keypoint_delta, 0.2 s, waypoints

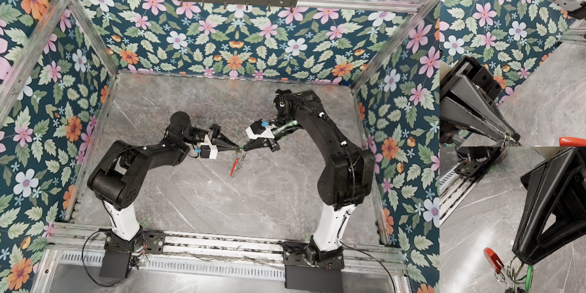R 96 687 302, -81 49 -33, -37 2 93, 1. L 50 676 299, 96 0 -29, -21 71 -67, 2. Camera 884, 0 91 41, 100 0 0

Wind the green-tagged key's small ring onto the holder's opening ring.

R498499499499500503502499494 L499501500497509491502490509
